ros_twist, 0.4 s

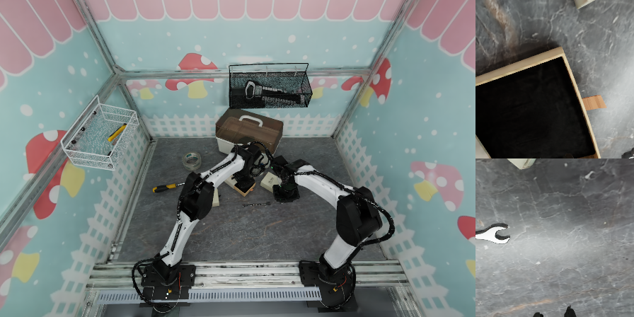R 273 -164 81, -1 0 -100, 3 -100 0, 10. L 373 5 56, 6 -5 -100, -88 -48 -3, 11. Camera -124 46 887, 62 -1 -78, -1 -100 1

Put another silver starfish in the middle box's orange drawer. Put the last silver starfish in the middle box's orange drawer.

right_twist: {linear: {x: 0.000, y: 0.000, z: 0.000}, angular: {x: 0.00, y: 0.00, z: 0.00}}
right_gripper: {position: 0.006}
left_twist: {linear: {x: 0.000, y: 0.000, z: 0.000}, angular: {x: -0.01, y: -0.01, z: 0.00}}
left_gripper: {position: 0.025}
